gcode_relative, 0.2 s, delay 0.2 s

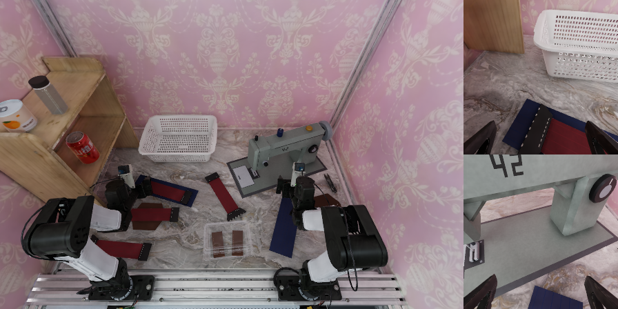R 376 -301 93, 91 -4 -42, -5 -100 0, 95. L 377 340 85, 92 8 -38, 10 -99 4, 95. Camera -128 -55 867, 63 0 -77, 0 -100 0

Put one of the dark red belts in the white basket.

T2 G91 G1 X-2.0 Y-9.7 Z-9.0 A-1.7 B5.5 C4.0 S71.7
